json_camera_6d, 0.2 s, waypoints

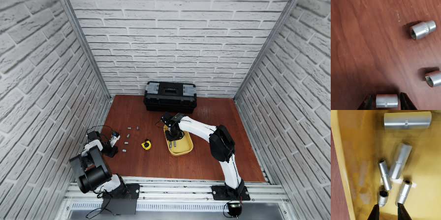R 45 201 904, -9 60 79, 96 -15 23, 22. L -344 274 896, 13 35 93, 92 30 -25, 36. Camera 891, 1 -63 -78
{"right": {"position": [0.045, 0.201, 0.904], "rotation": [-0.260, -0.785, 0.562, 0.961, -0.153, 0.230], "gripper": 0.022}, "left": {"position": [-0.344, 0.274, 0.896], "rotation": [0.366, -0.887, 0.282, 0.921, 0.301, -0.248], "gripper": 0.036}}

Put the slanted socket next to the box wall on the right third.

{"right": {"position": [0.041, 0.217, 0.929], "rotation": [-0.253, -0.796, 0.550, 0.961, -0.143, 0.235], "gripper": 0.022}, "left": {"position": [-0.343, 0.274, 0.895], "rotation": [0.366, -0.886, 0.284, 0.921, 0.301, -0.247], "gripper": 0.036}}
